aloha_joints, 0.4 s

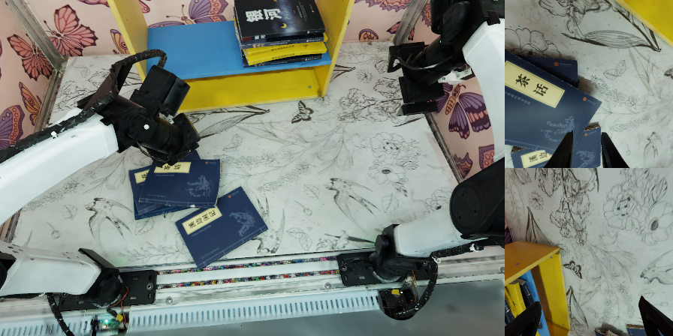R joints -9 83 88 -74 -4 79, 312 -339 230, 36 2 -93, -93 -6 -36, 94. L joints -37 80 63 -48 -2 -63, 263 113 140, 35 -24 -91, 38 -85 37, 29. Camera -115 2 710, 49 -4 -87, -8 -100 0
[-0.643, 1.397, 1.097, -0.844, -0.028, -1.095, 0.31, -0.153, 1.452, 1.542, -1.295, -0.064, 1.373, 1.00]

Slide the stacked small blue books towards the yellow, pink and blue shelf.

[-0.635, 1.303, 0.987, -1.031, -0.003, -0.965, 0.30, -0.153, 1.452, 1.542, -1.295, -0.064, 1.373, 1.00]
